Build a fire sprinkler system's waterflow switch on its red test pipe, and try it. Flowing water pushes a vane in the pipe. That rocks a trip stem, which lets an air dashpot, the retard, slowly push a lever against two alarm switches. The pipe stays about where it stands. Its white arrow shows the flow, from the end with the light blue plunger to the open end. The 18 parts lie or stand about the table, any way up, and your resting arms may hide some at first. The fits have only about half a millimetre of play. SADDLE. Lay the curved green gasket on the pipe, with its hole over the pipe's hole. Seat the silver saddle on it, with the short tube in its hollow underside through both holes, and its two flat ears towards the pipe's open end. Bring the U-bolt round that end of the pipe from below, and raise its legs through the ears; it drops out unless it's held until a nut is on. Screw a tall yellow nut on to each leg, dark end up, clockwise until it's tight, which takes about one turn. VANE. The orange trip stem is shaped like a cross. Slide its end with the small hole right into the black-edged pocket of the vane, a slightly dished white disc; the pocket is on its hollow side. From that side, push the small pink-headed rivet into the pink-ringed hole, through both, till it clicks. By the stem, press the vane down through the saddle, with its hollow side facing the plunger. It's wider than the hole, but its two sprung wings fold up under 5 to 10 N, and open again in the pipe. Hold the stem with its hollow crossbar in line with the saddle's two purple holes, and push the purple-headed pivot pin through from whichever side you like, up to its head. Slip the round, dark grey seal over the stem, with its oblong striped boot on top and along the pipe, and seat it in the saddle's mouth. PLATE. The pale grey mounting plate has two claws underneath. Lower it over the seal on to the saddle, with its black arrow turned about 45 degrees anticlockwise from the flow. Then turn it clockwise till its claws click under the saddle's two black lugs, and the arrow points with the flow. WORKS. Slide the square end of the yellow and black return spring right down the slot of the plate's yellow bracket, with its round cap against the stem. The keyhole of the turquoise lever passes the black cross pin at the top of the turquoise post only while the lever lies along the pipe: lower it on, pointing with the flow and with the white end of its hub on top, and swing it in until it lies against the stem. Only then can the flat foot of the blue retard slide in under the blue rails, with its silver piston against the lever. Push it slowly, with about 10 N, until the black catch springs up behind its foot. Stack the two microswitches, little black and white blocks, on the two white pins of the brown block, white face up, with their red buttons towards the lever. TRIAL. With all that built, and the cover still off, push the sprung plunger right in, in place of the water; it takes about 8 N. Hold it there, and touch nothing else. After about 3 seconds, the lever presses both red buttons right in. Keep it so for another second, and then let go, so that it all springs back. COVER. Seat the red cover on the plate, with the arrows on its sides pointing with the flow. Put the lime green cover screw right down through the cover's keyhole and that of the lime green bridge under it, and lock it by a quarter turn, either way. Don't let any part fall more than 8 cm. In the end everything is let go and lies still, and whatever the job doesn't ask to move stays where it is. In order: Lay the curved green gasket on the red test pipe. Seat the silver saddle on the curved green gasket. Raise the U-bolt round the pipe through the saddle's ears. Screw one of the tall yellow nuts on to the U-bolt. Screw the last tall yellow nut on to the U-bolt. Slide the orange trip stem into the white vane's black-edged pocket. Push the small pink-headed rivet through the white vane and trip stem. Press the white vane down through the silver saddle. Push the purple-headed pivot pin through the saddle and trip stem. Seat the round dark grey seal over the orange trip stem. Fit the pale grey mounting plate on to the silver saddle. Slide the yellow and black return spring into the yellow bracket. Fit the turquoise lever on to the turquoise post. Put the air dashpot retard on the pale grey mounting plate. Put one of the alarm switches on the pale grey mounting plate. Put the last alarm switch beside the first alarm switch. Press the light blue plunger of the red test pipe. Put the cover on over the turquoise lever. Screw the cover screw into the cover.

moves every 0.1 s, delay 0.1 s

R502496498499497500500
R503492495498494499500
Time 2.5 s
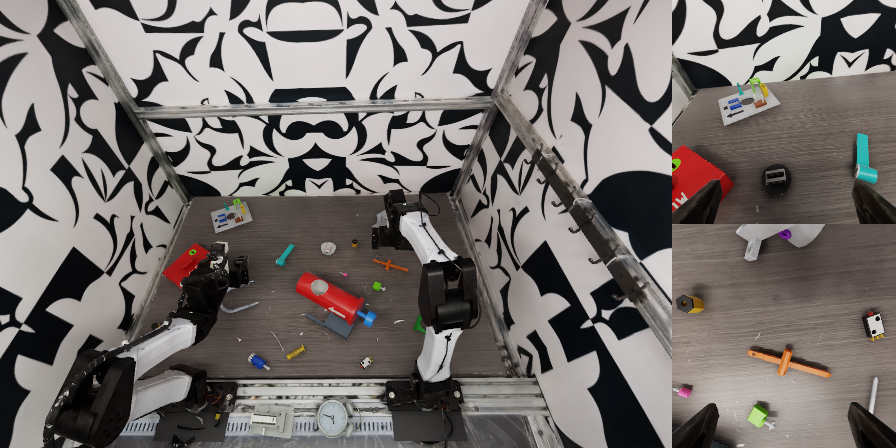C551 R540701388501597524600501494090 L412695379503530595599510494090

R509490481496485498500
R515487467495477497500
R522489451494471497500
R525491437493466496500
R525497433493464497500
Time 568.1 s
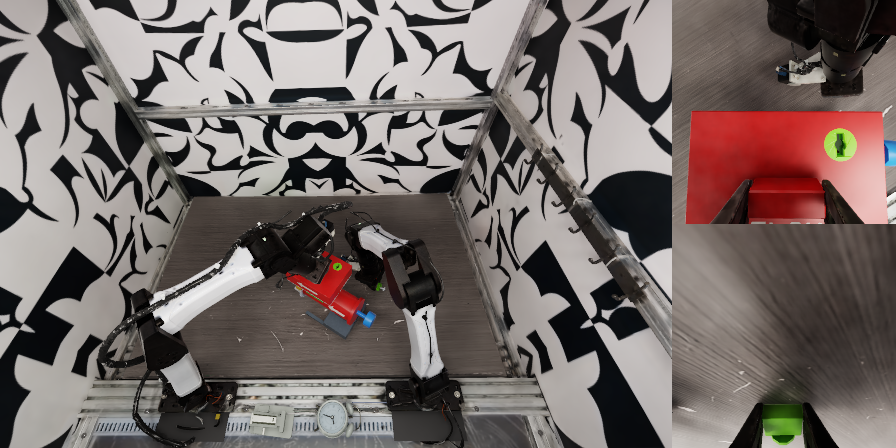C551 R527728368526595483554500584025 L483677356526588540583500445046

L499502498
L499502498
L499502498
L499502499
R500494500 L499502499498500500518
R500488500 L499502499499500500518
R501472502 L498496498499500500517
R502460503 L500488500
R502445502 L499478500
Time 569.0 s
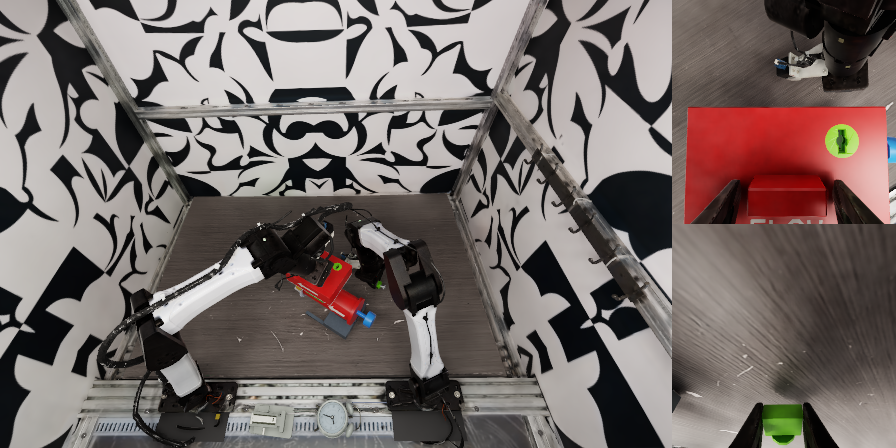C551 R527723369526595484554500584025 L482677355526589539583500444063

R502437499 L499468500
R501433494501502502490 L497467503506505493500
R500432490504504506490 L492476504510509490500
R497434485511507514490 L480484503514515486500
R490434487517510521490 L474473506520519479500
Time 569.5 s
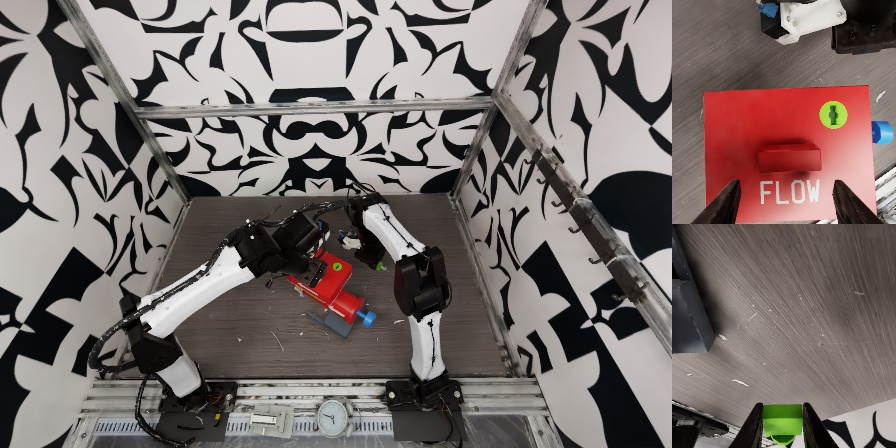C551 R525697371521598492555495584025 L478673351528589536580499440063

R485441489522512528490 L471464510527524472500
R479450491523511532490 L473460511531528468500
R474462496523509534490 L481463510531530469500
R469466503525507537490 L489464509531530471500
R466467508526505539490 L503465508528527477500
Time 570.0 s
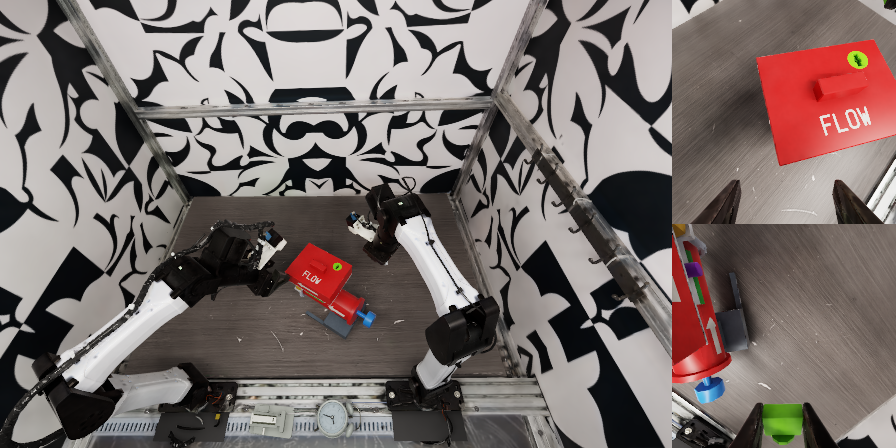C551 R523672362489597521566492574025 L458672350556571542565493425063

R465465510528503541490 L510466506524523481500
R463462512529499542490 L515466506520517486500
R461459512530496542490 L513469505516511490500
R460459512531493541490 L509472506514507493500
R460458511531491541490 L506475507512504494500
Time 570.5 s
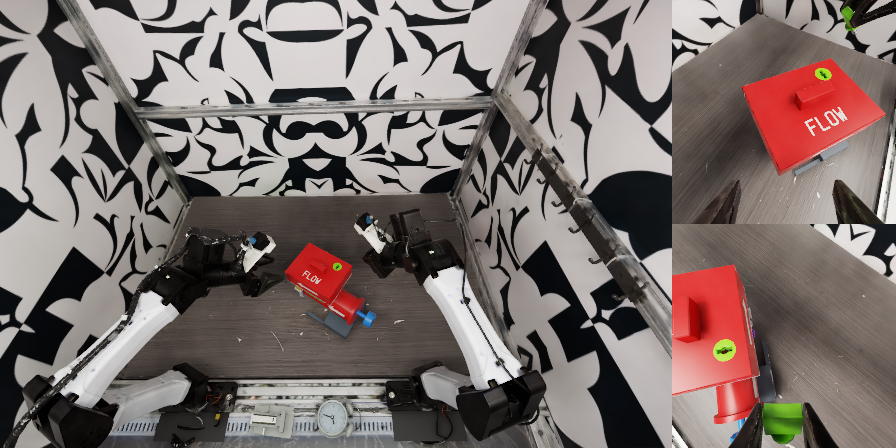C551 R515664357451573548571501571025 L459669350574556538549495413063

R462460509531488538490 L505477508511503495500
R464460507530487536490 L504478508510502495500
R466464504529487532490 L503480507509501495500
R468468501528487528490 L502483506507500496500
R471481500522490521490 L501487504505500497500
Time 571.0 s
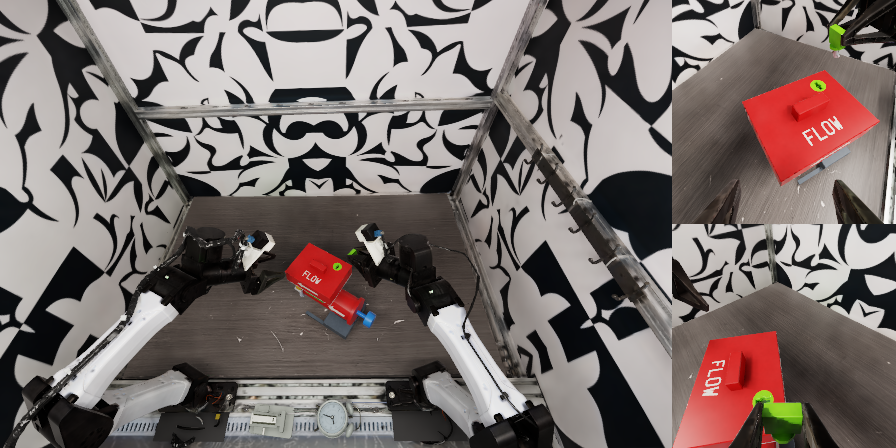C551 R505661356425535556562508578025 L460665351577551539546499411063

R471493498518493515490 L500493503
R479498500513496510490 L500497502
R487502504510499507490 L500498501
R495496509509501506490
R497494509507502505490
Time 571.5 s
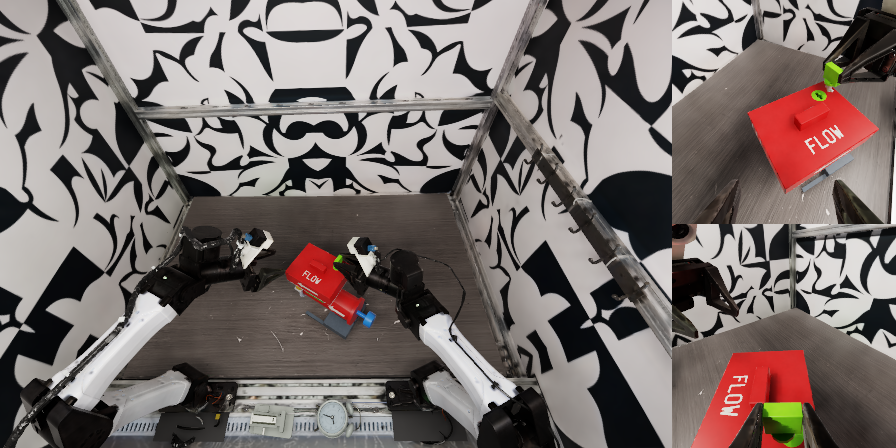C551 R497664353416519552553505584025 L460663352578547541546501411063

R498493508506501504490
R498494507505501503490
R498496506504501503490
R498497506503501503490
R498498505503501502490 L500502500
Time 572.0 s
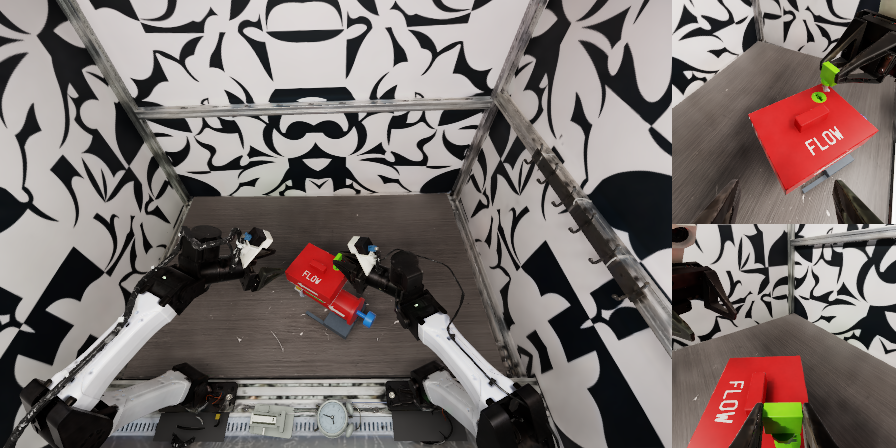C551 R496663354416515553554504584025 L460662352578547541546501411063

R499496504503501502490
R499494502504500502490
R499494500503500501490
R499497500
hold
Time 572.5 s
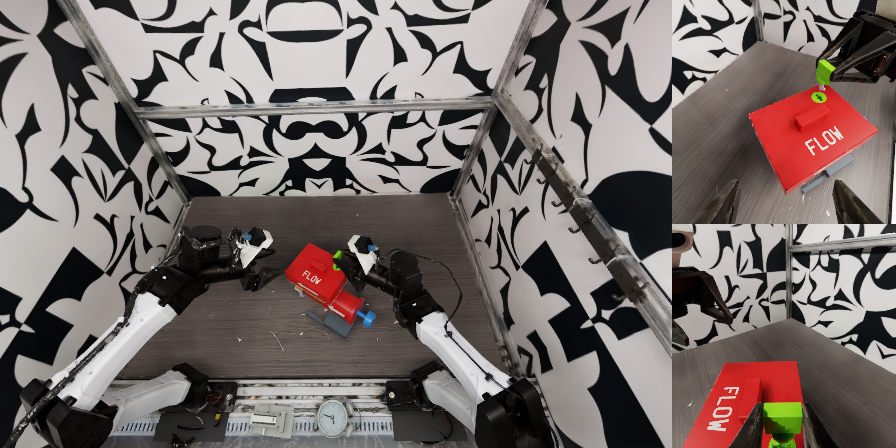C551 R496663356417512554554502584025 L460662352578547541546501411063

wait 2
R500502500
R500504500
R499505500
R499507500
R499507500
R500506500
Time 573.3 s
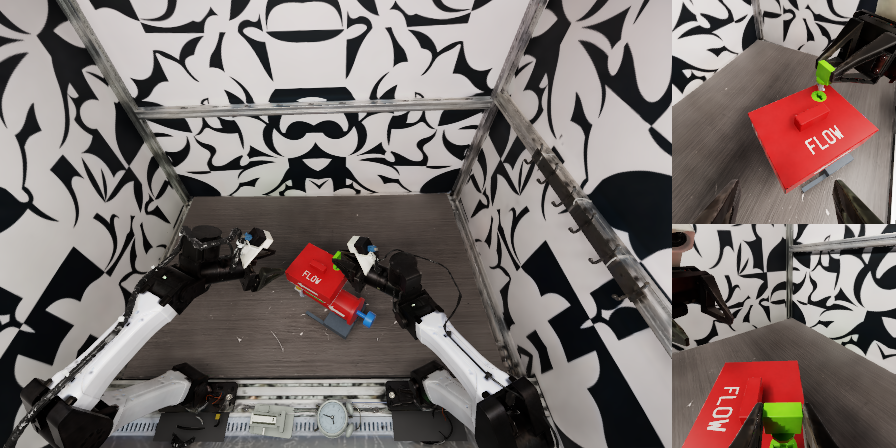C551 R496663356417512554554502584025 L460663352578548541546501411063

R500505499
R500505499
R500505500
R500504500
R500504500
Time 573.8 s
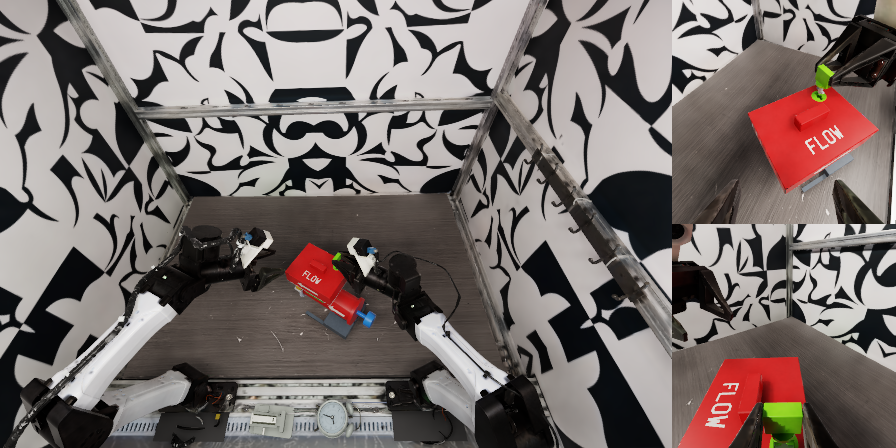C551 R496665356417512554554502584025 L460663352578548541546501411063

R500505500
R500504500
R500503500
R500503499
R500503499
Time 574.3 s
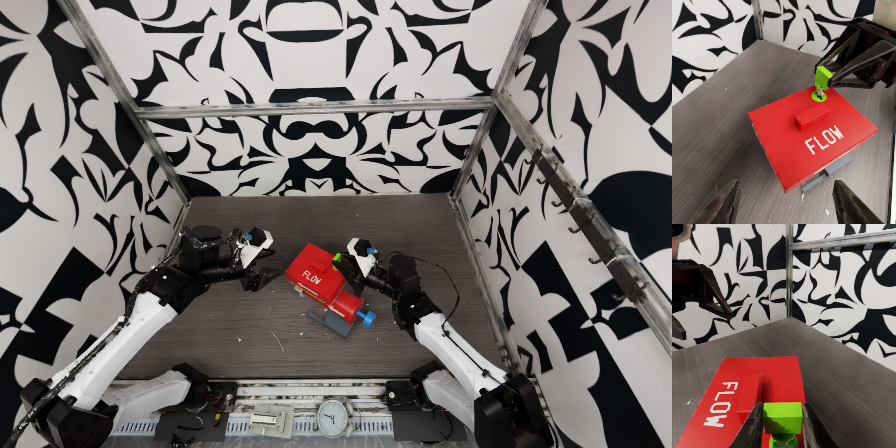C551 R496665356417512554554502584025 L460663352578548541546501411063

R500503499
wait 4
R501500501
R502500501
R502501501
R502502501
R501502501
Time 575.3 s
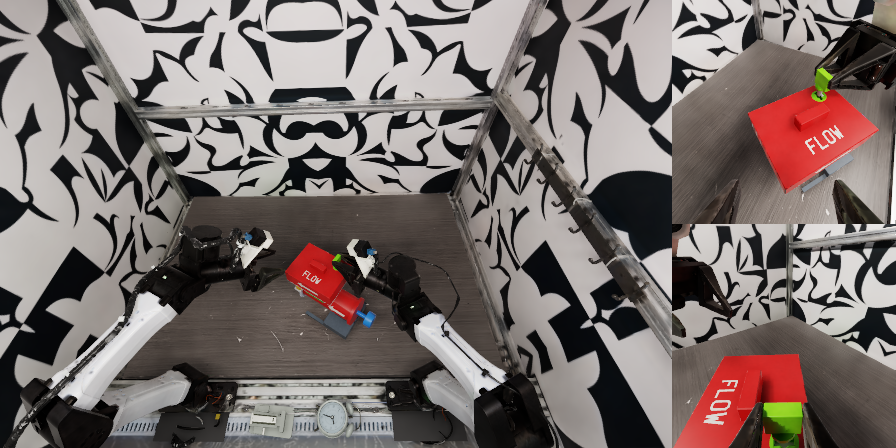C551 R496666355417513554554502584025 L460663352578548541546501411063

R501503501
R501503501
R501504501
R501503501
R501503501
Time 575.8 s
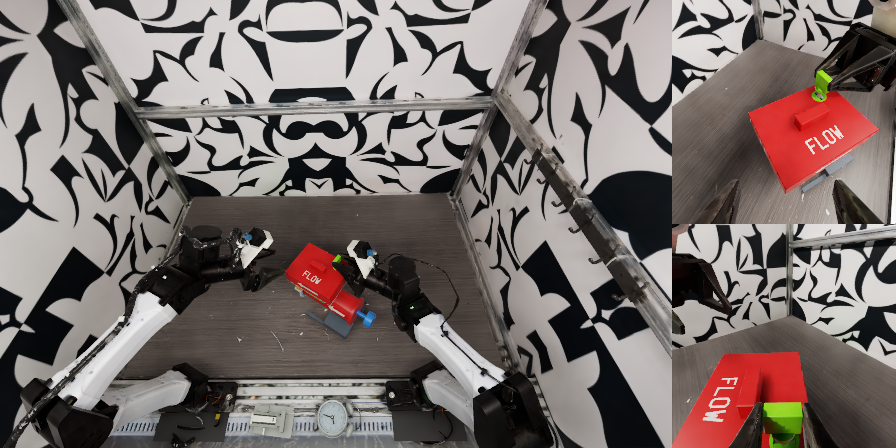C551 R496667355417512554554502584025 L460663352578548541546501411063

R501503501
R501504501
R501504501
R501505501
R501505501
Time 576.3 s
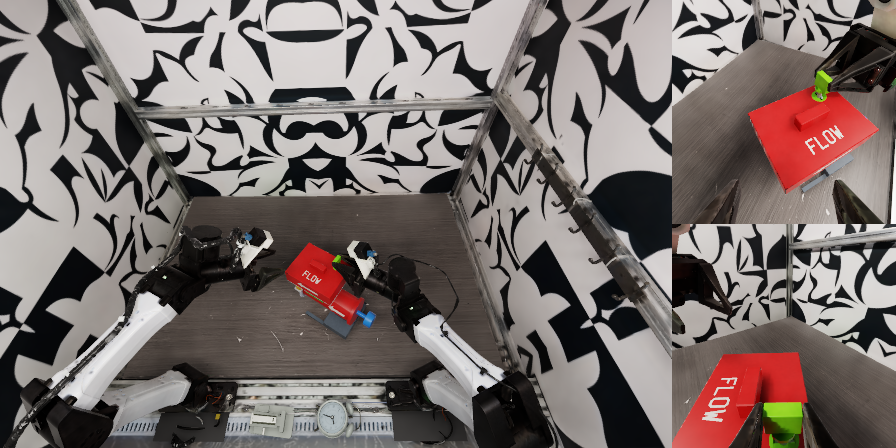C551 R496667355417511554554502584025 L460663352578548541546501411063

R501505501
R501505501
R501505501
R500504500
R500504500
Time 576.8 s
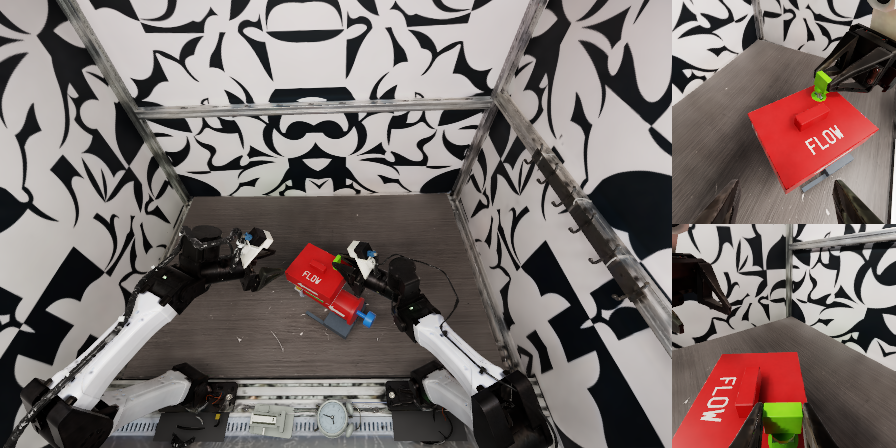C551 R496668356417511554554502584025 L460663352578548541546501411063

R500504500
R500504500
R500503500
hold
R500498499
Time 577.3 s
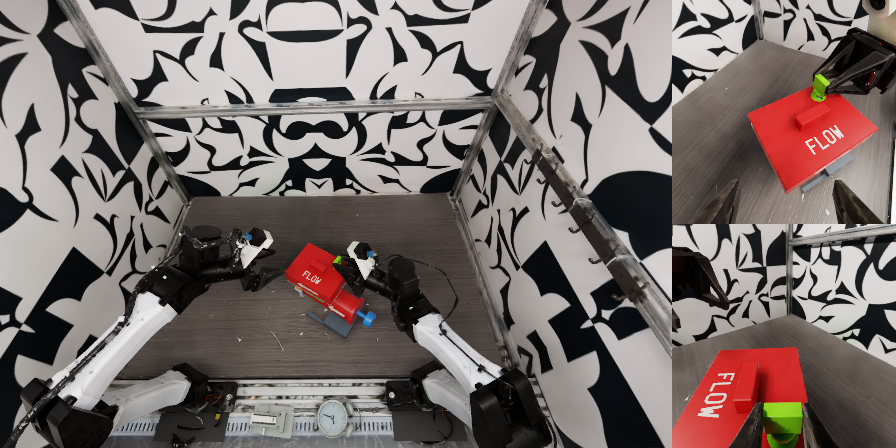C551 R496669356417513554554503584025 L460663352578548541546501411063

R500497499
R500497499
R500497499
R500496499
R500496499
R500498500
R500500500
R500502500
R500503500
R500504500
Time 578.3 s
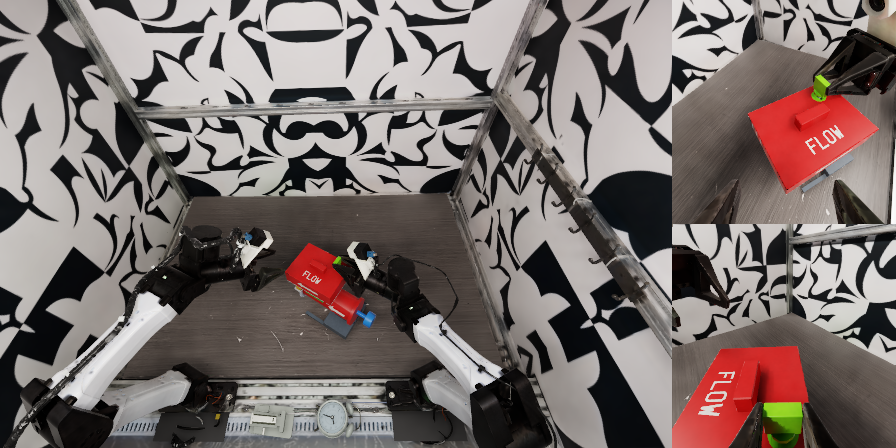C551 R496670356417513553554503584025 L460663352578548541546501411063

R500504500
R499505501
R499505501
R499505501
R499504501
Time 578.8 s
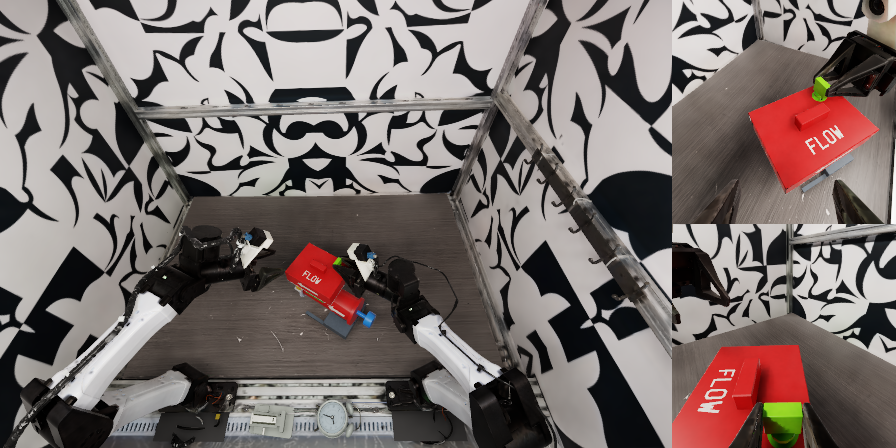C551 R496670355416513553554503584025 L460663352578548541546501411063

R499503501
R499503501
R499503501
R499502501
hold
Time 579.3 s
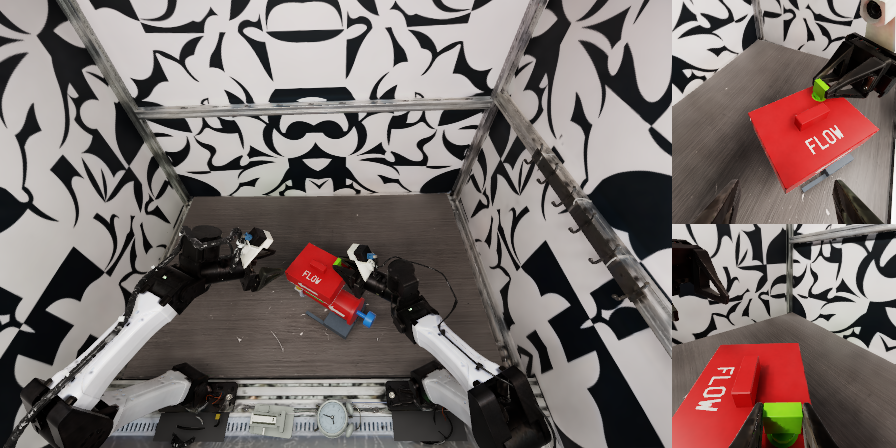C551 R496671356416513553554502584025 L460663352578548541546501411063

hold
hold
hold
R501501500500501500514
R501501500500501500510
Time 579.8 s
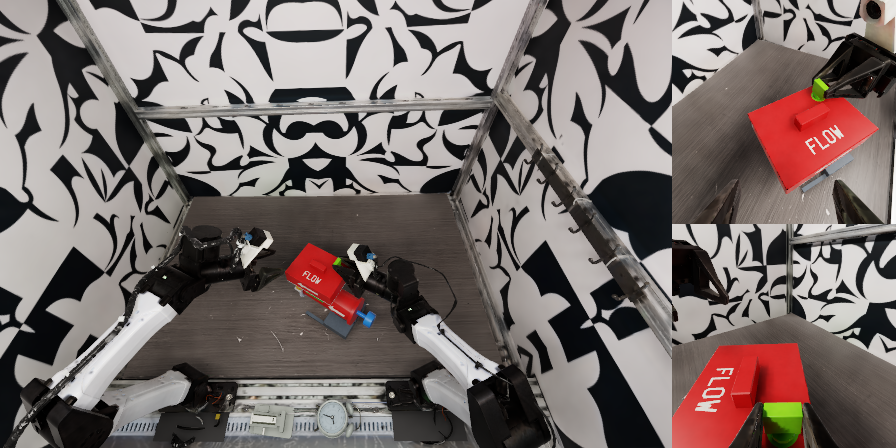C551 R496671356416512554554502584025 L460663352578548541546501411063

R501501500500501500509
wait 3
R502493499
R504487498
R505477497
R504468496
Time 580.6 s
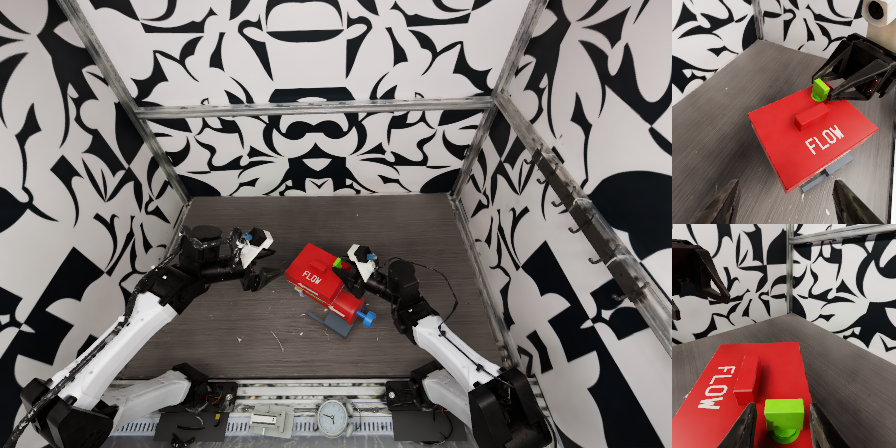C551 R496671355417513554554502584035 L460663352578548541546501411063

R502469499495501501500
R501477500488502501500
R500489501475504501500
R499496501465507502500
R500499501457511502500
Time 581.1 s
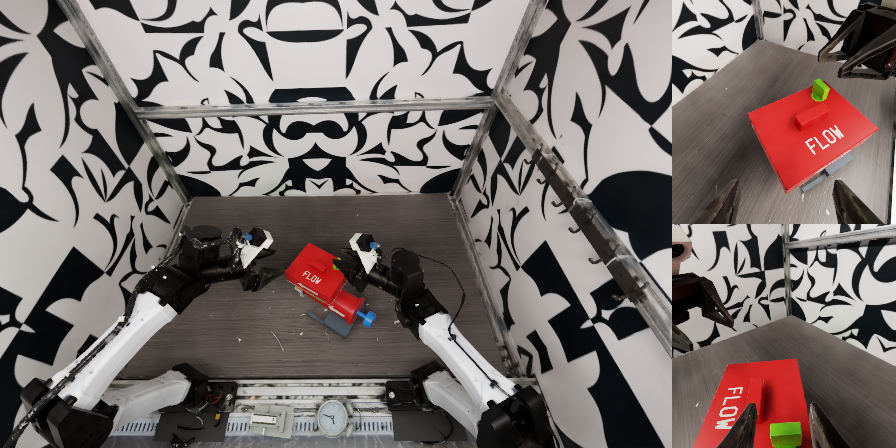C551 R497661355418516554556510582035 L460663352578548541546501411063

R499505500452513501500
R501511500449517499500
R503515499448519498500
R505517497449522496500
R506517495450523494500
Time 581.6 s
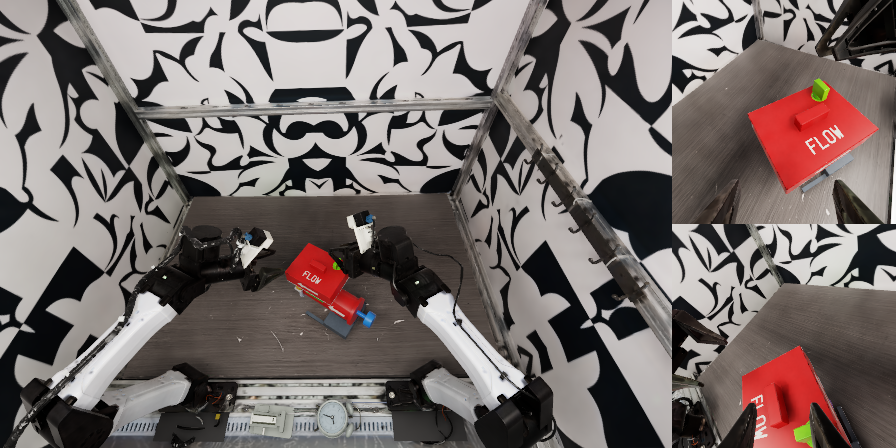C551 R495657356426542552567548557035 L460663352578548541546501411063

R507517494452526492500
R508516492453527490500
R509517491455530488500
R511517490457531485500
R513518488460533482500
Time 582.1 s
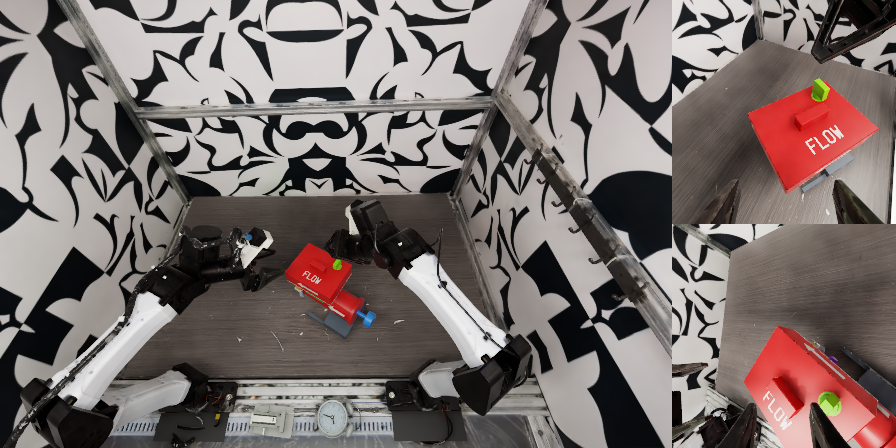C551 R493658357444572540580559506035 L460663352578548541546501411063

R515518486462534480500
R517518485468532479500
R519516484473529479500
R519519484480521483500
R518520485486514487500
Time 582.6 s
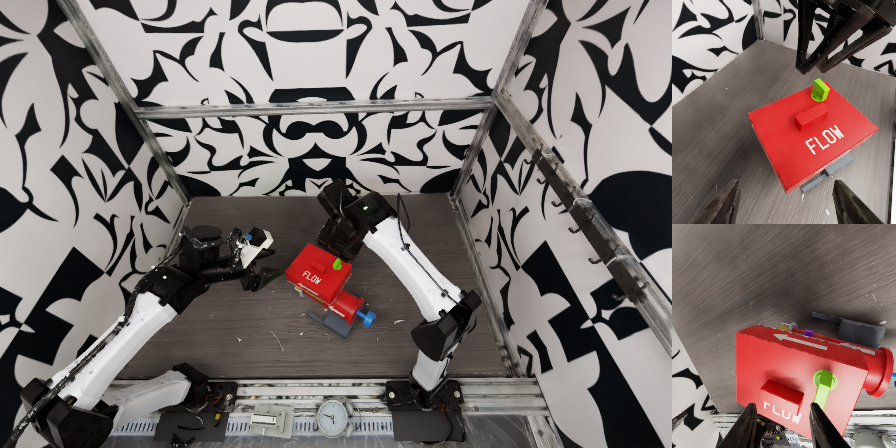C551 R491661357470592524583538460035 L460663352578548541546501411063

R516520487489508489500
R512519490491505490500
R509519492491503490500
R507521493491502490500
R507520493491502490500
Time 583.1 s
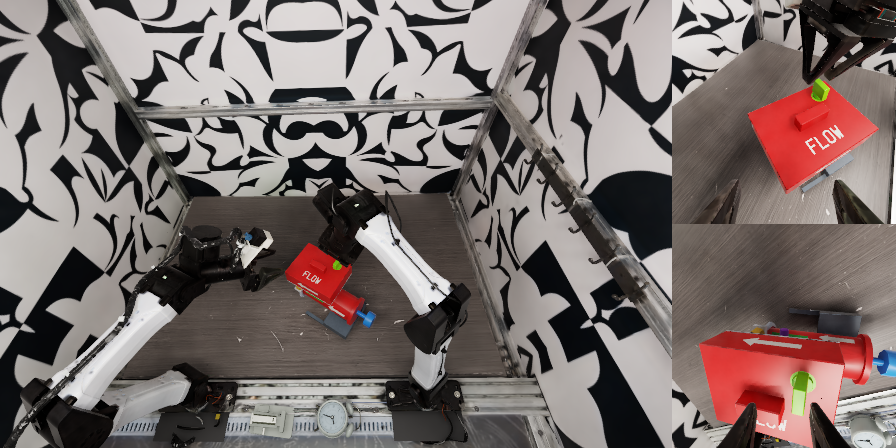C551 R494666356480596517582526450035 L460663352578548541546501411063

R507518493491501491500
R507513492493501492500
R507509493494501494500
R507505493496501495500
R507504493496501495500
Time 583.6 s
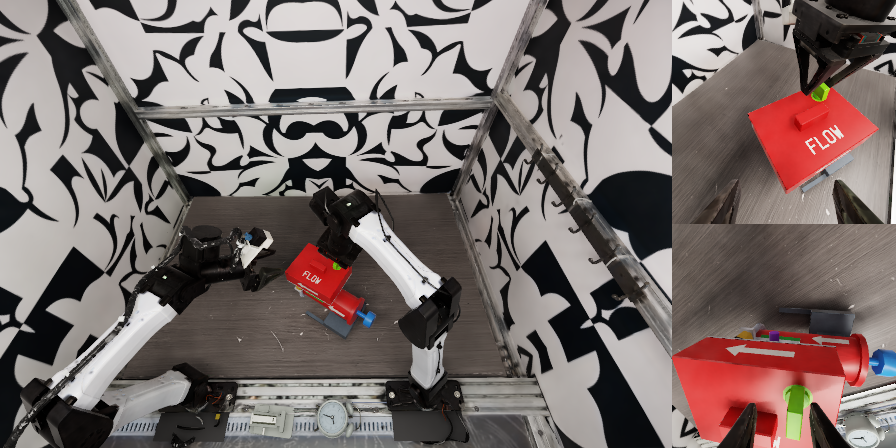C551 R494670356484598513583520448035 L460663352578548541546501411063

R506504493496501495500
R506504493496501495500
R505503495497501496500
R503501497
R502499499
hold
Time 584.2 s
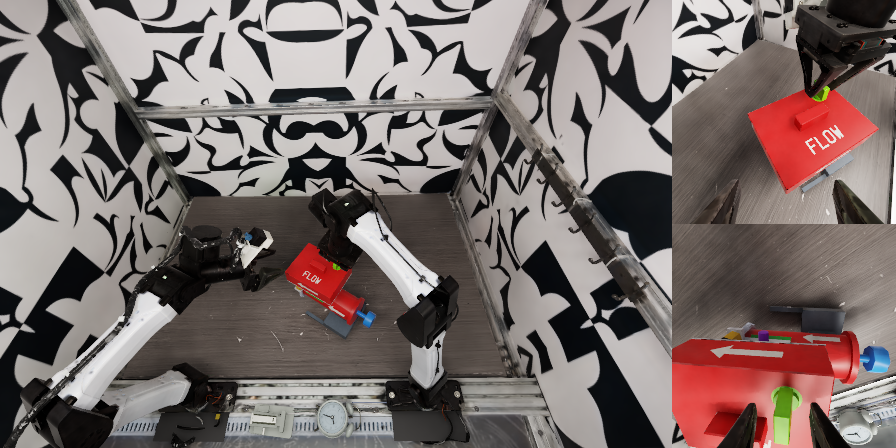C551 R495671354488599509584515447035 L460663352578548541546501411063

hold
hold
hold
R499500500500500501493
R498500500500500501493
R498500500500500500492
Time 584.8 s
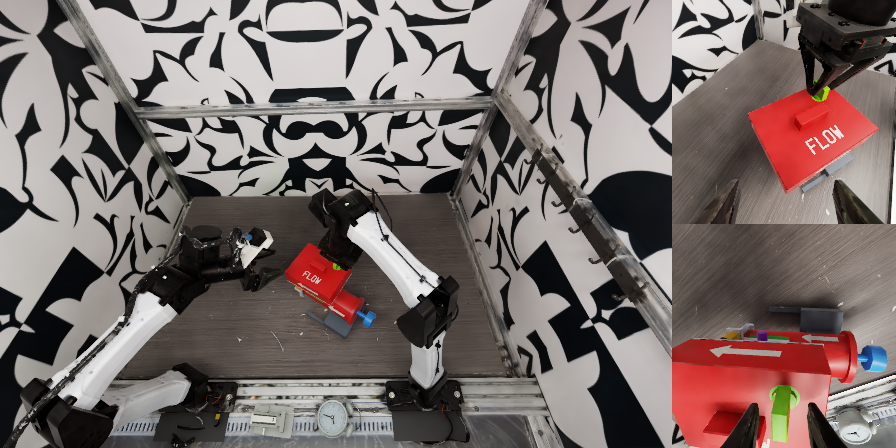C551 R496671354489599509583515447031 L460663352578548541546501411063

R498500500
R498500500500500500488
R499501500500500500490
R500501500500500500494
hold
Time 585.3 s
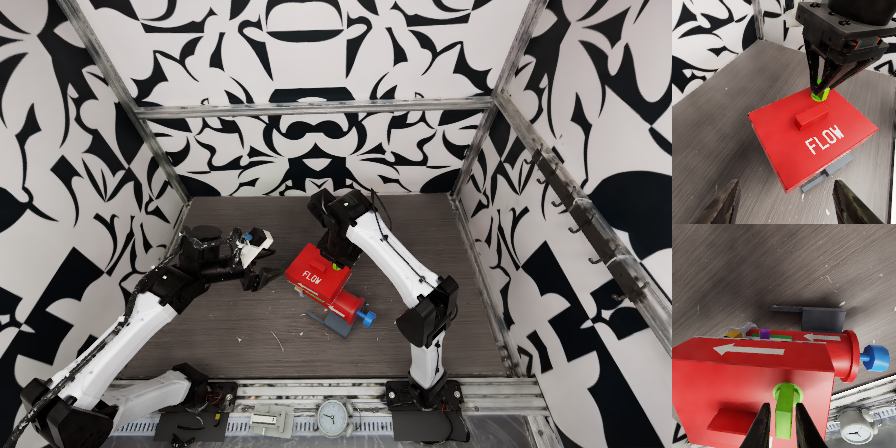C551 R495671354488599510583515447016 L460663352578548541546501411063

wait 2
R501501500500497499500
R501501500500494499500
R501501500501486498500
R500501500502478497500
R501501500503472496500
R500501500503469496500
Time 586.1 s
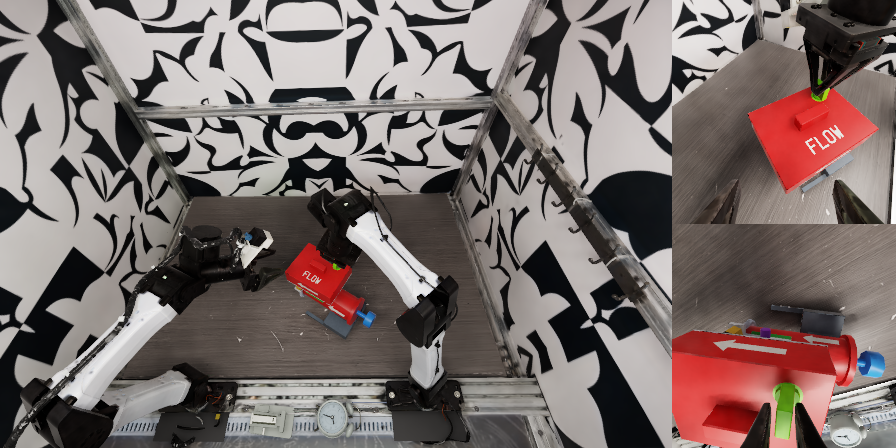C551 R495671354488599510589515457015 L460663352578548541546501411063

R501501500503467496500
R501501500503467495500
R500501500503466495500
R500501500504466495500
R500500501504466496500
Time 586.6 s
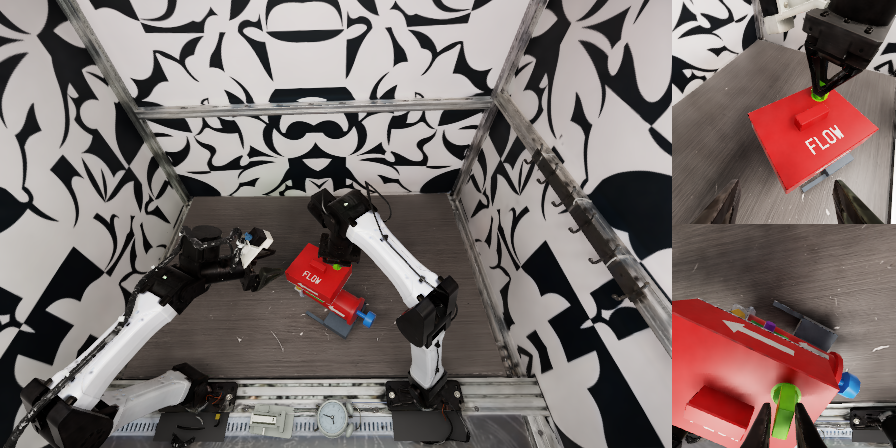C551 R496671354490599509599511492015 L460663352578548541546501411063

R500500501504467496500
R500500501503472497500
R500500501502478498500
R499500501502485499500
R500500501501491499500
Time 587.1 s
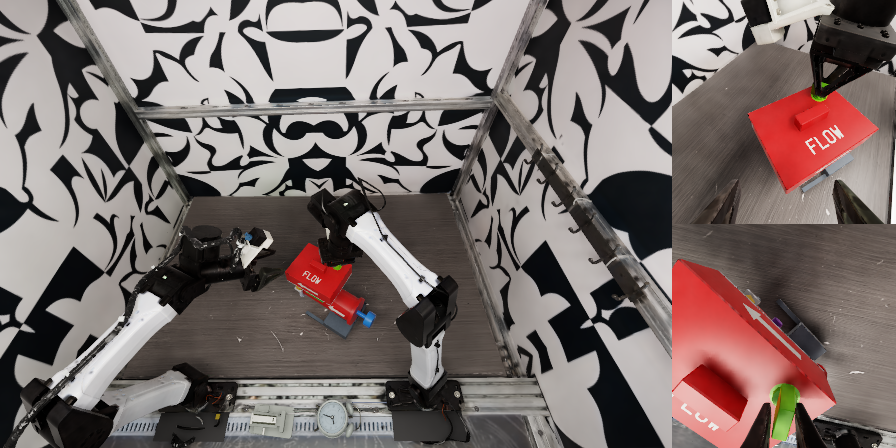C551 R496671354491599509597507524015 L460663352578548541546501411063

R499500501501494500500
R499500501500496500500
R499500501500497500500
hold
hold
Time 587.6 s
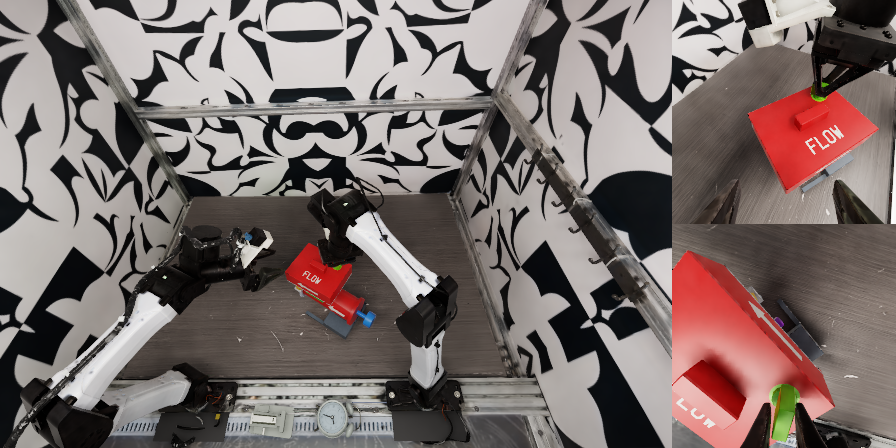C551 R496671354491599509595506530015 L460663352578548541546501411063

hold
hold
hold
hold
hold
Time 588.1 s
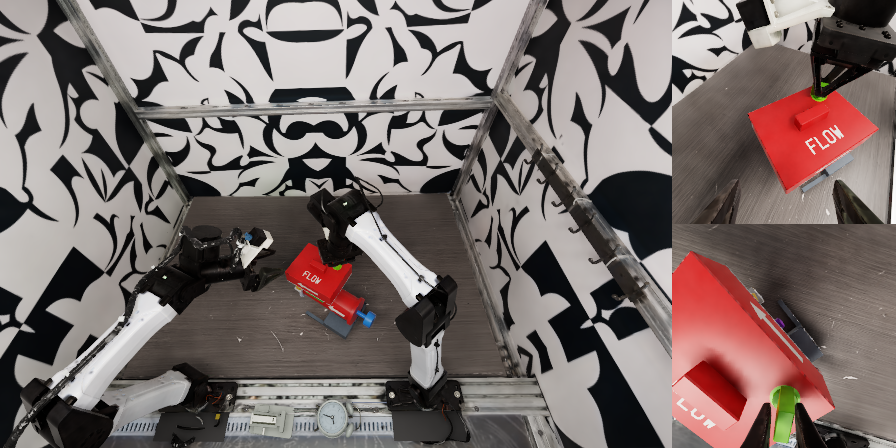C551 R496671355491599509595506531015 L460663352578548541546501411063

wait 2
R500500499500497500500
R500500499501493500500
R500500499502485499500
R500500499502478498500
R500500499503472497500
R500500499504469496500
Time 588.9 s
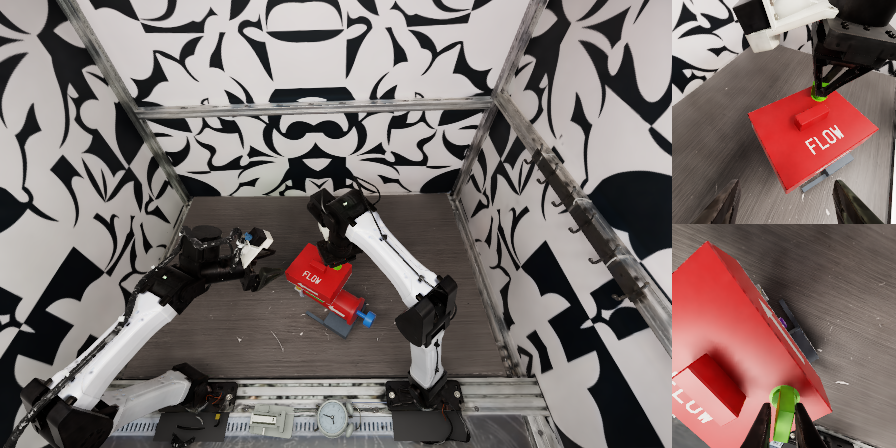C551 R496671355492599509590504543015 L460663352578548541546501411063

R500500499504467496500
R500500500504466496500
R500500500504466496500
R500500500504466496500
R500500500504466496500
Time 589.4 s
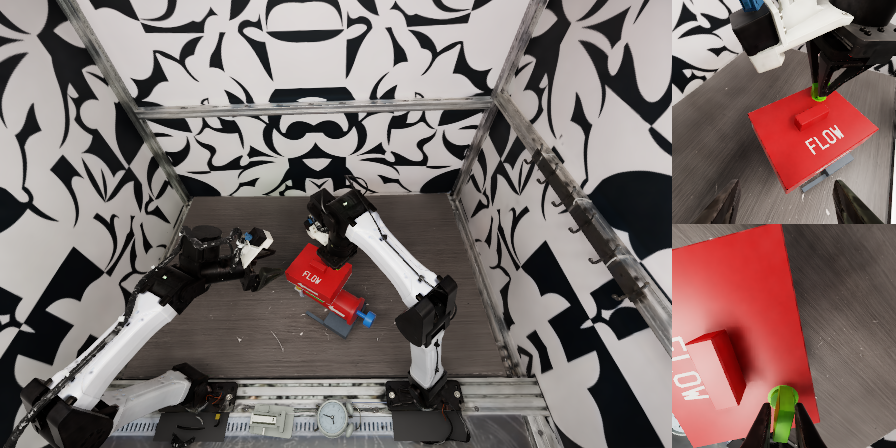C551 R496671355493599509567498574015 L460663352578548541546501411063

R500500500504467496500
R500500500503472497500
R500500500503478497500
R500500500502486498500
R500500500501492499500
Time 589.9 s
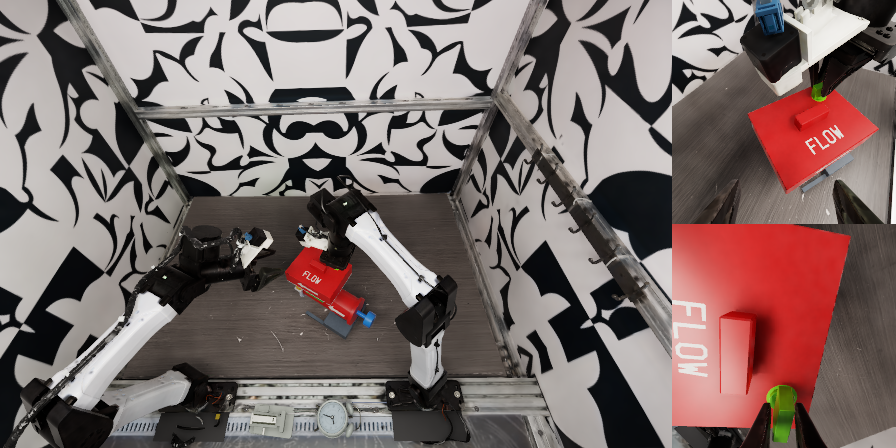C551 R496671356493599510539493592015 L460663352578548541546501411063

R500500501501496500500
hold
hold
hold
R500500500500500500517
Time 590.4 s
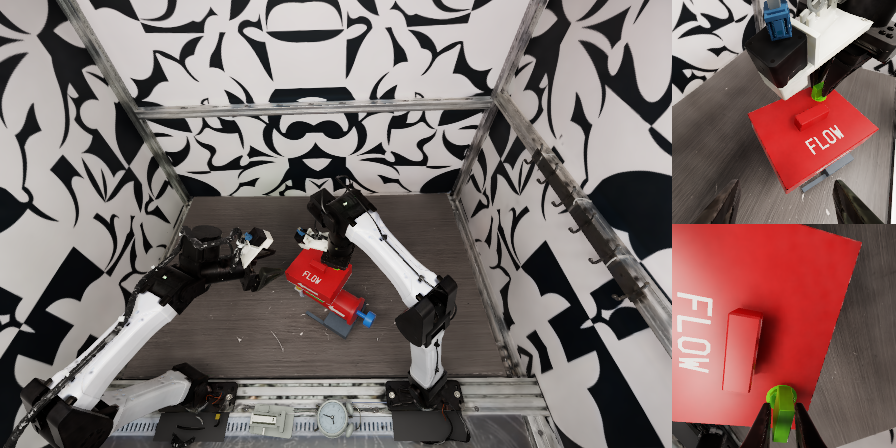C551 R495671356493599510534493594015 L460663352578548541546501411063

R500500500500500500517
R500500500500500500510
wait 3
R500498500501500501500
R500496500503500502500
R500491500504500503500
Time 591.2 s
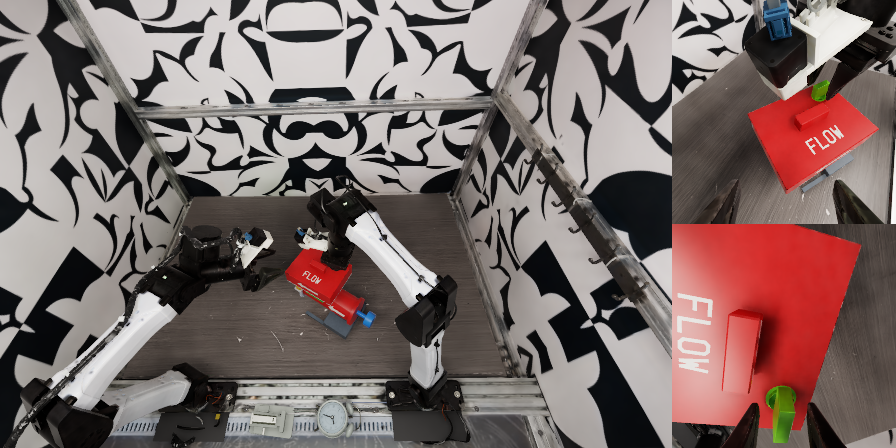C551 R495671356493599511534492594032 L460663352578548541546501411063

R501487499504500504500
R502481499505500505500
R502478498507500506500
R503473499507502508500
R506469500507505510500
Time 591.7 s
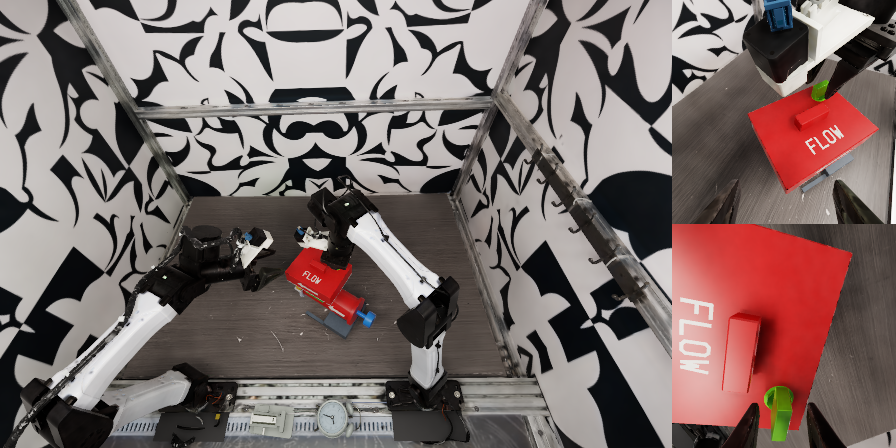C551 R495669356491599513534491594032 L460663352578548541546501411063

R520467502507512517500
R533466505506518524500
R541471505506522528500
R538475506506522530500
R519483505505516525500
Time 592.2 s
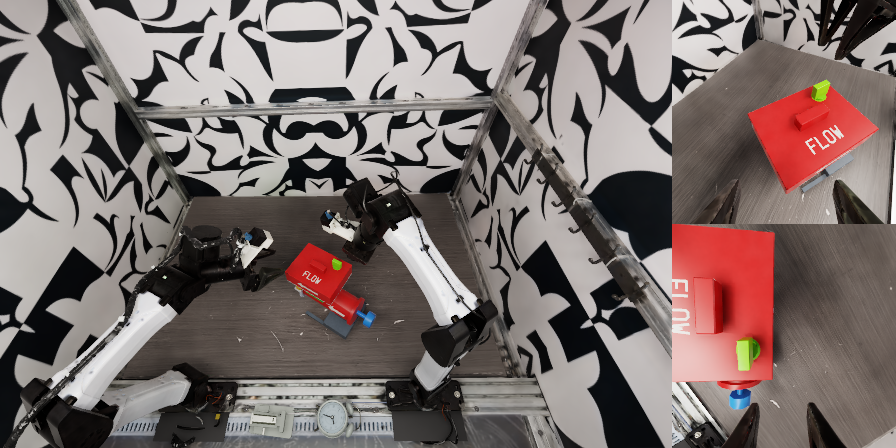C551 R509661358476594524553492584032 L460663352578548541546501411063

R504488506504511521500
R493491506503505514500
R490493503502502510500
R492492501502501507500
R495493500501501506500
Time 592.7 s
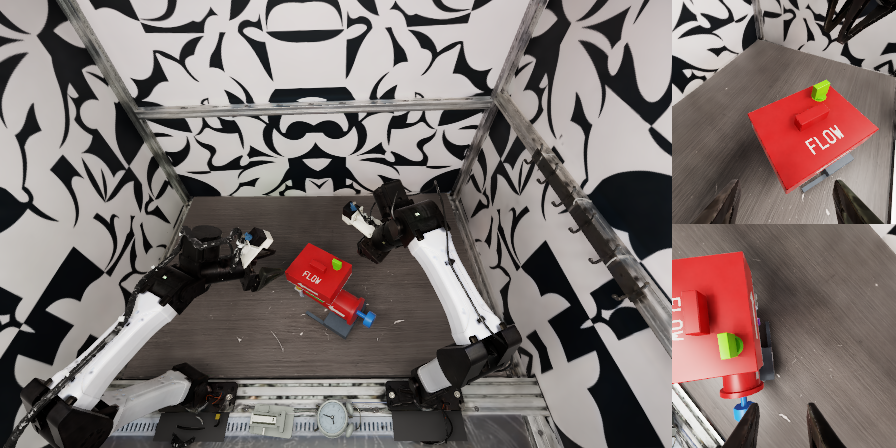C551 R514659359464588530564499577032 L460663352578548541546501411063

R496494499501501505500
R496495499501501505500
R498495499501501504500
R499496499
R500497499
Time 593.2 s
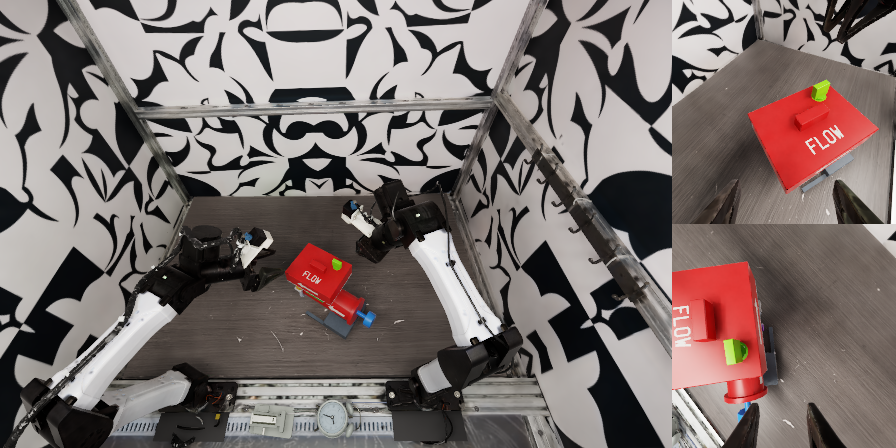C551 R512658359461587531564502577032 L460663352578548541546501411063

hold
hold
hold
hold
hold
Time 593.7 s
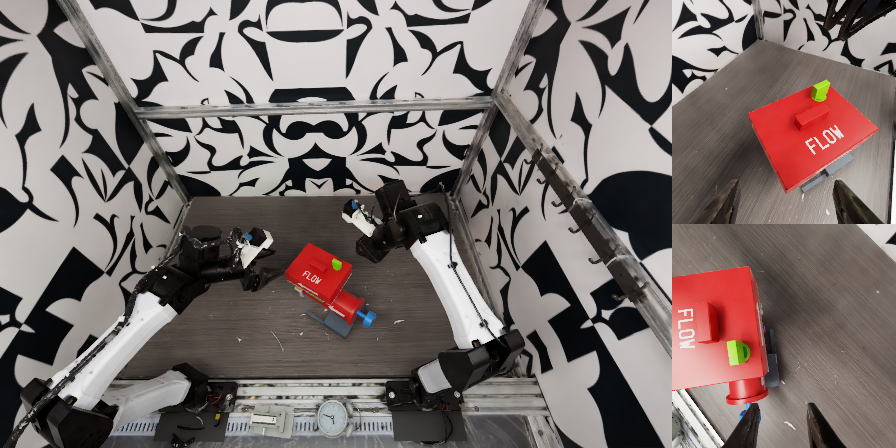C551 R512658359460586531564502577032 L460663352578548541546501411063

hold
hold
hold
hold
hold
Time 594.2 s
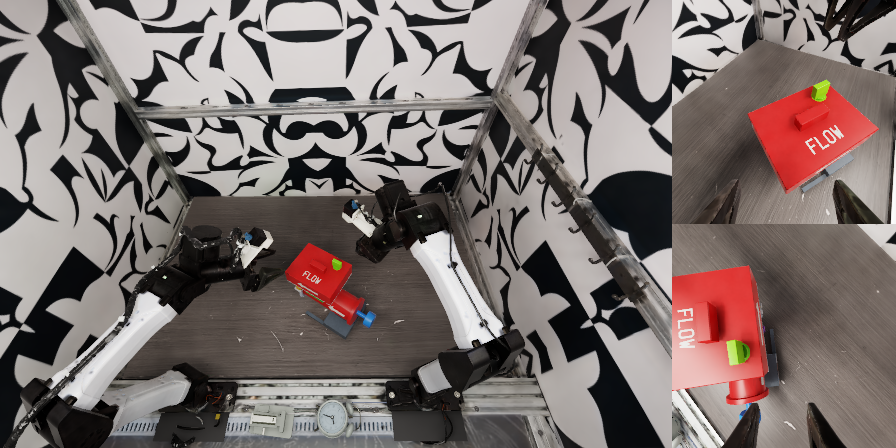C551 R512658359460586531564502577032 L460663352578548541546501411063

hold
hold
hold
hold
hold
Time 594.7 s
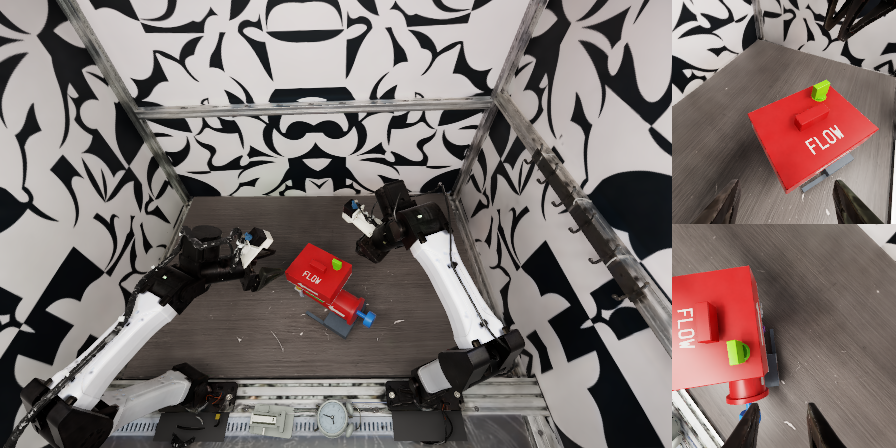C551 R512658359460586531564502577032 L460663352578548541546501411063

done
